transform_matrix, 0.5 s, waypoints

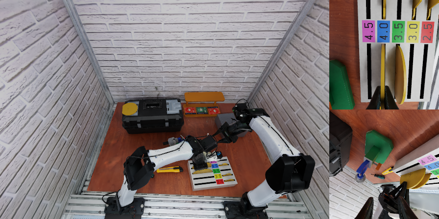R 299 -180 207, -1 59 -81, -72 -56 -40, 34. L 191 -95 112, 3 -31 -95, -99 -13 1, 4. Camera -91 82 894, 65 3 -76, 3 -100 -2
right matrix: 0.690 -0.724 -0.012 0.299 -0.578 -0.561 0.592 -0.180 -0.436 -0.402 -0.806 0.207; gripper: 0.034
left matrix: 0.125 -0.992 0.030 0.191 -0.944 -0.128 -0.306 -0.095 0.307 0.010 -0.952 0.112; gripper: 0.004

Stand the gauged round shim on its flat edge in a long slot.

right matrix: 0.687 -0.726 -0.015 0.299 -0.580 -0.561 0.591 -0.180 -0.438 -0.398 -0.806 0.206; gripper: 0.035
left matrix: 0.122 -0.992 0.019 0.191 -0.952 -0.122 -0.279 -0.095 0.279 0.016 -0.960 0.098; gripper: 0.000
